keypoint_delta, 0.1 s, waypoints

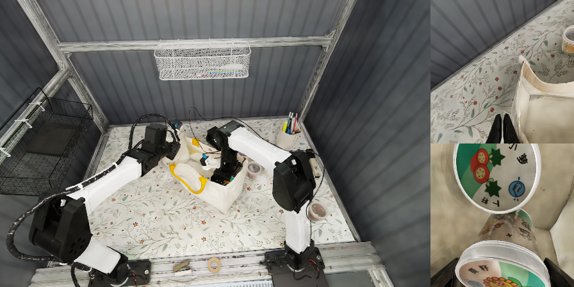R 36 689 375, -4 97 -25, 51 24 83, 83. L -184 622 538, 14 57 81, 85 35 -39, 5. Camera 825, -1 76 65, 100 1 0

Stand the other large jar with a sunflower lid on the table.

R501454498487510527477498521 L498500502490498504499502499
